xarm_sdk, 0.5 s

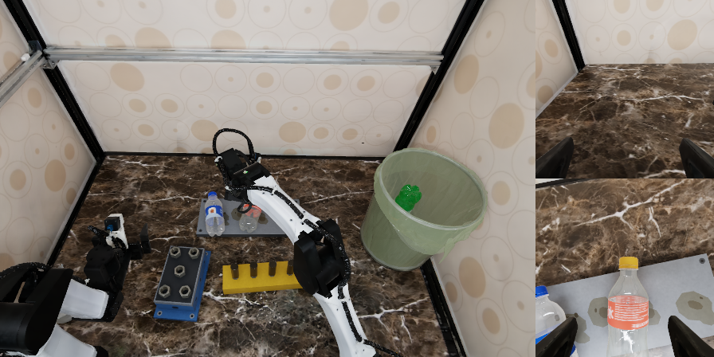R 482 -27 126, 54 -8 -84, -19 -98 -3, 85. L 365 324 100, 97 13 -20, 12 -99 -7, 95. Camera -99 -63 881, 65 -2 -76, 1 -100 3
right.set_servo_cartesian([482.2, -27.2, 125.7, -178.3, -33.3, -11.6])
right.set_gripper_position(766)
left.set_servo_cartesian([365.4, 323.6, 99.8, -160.0, -77.9, -12.6])
left.set_gripper_position(850)

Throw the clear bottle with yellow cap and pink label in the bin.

right.set_servo_cartesian([478.5, -30.2, 64.5, -180.0, -25.4, -10.7])
right.set_gripper_position(770)
left.set_servo_cartesian([365.5, 323.6, 100.0, -160.0, -77.9, -12.6])
